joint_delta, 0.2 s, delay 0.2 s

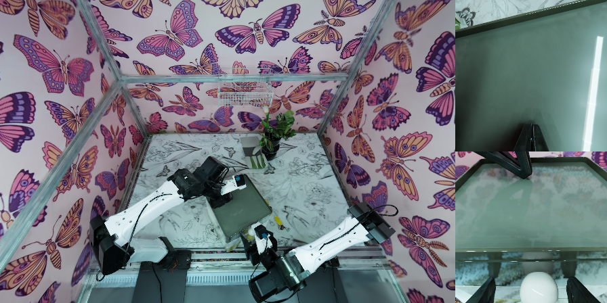R joints 114 77 45 -49 70 81, 53 -37 173, 82 44 -36, 46 -89 -2, 67. L joints -48 72 69 -55 17 26, 174 38 223, 12 -58 -81, -98 -21 0, 0. Camera -153 47 902, 64 0 -77, -1 -100 -1

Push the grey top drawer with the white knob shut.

R494488496509527469501 L498503499490491497500
